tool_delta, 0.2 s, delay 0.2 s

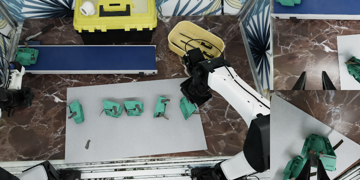R 216 776 291, 0 100 -1, 58 -1 -81, 13. L -391 728 286, 1 91 42, 100 -1 1, 31. Camera 871, 0 92 39, 100 0 0

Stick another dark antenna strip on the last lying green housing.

R501499505500500501496 L500500500500500500501
